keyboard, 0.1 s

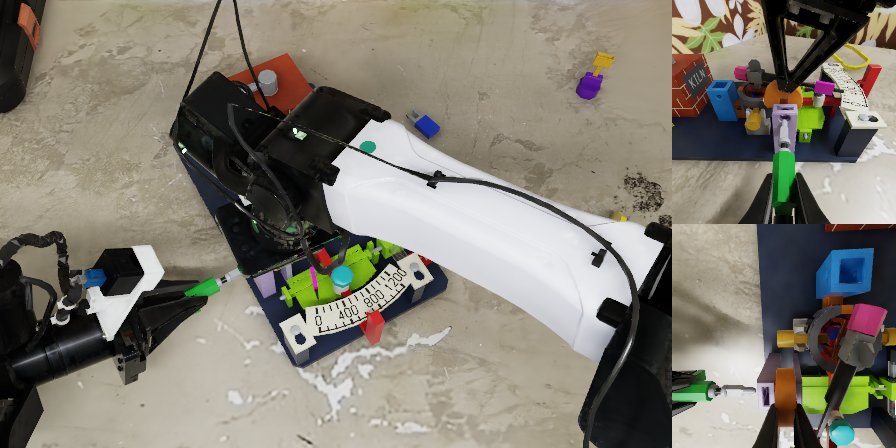R -49 601 289, -15 97 21, 88 4 46, 13. L -133 634 245, 83 27 48, 50 0 -87, 15. Camera 709, 2 89 46, 100 -2 0

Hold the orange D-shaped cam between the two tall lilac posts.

R> x13 L> x15
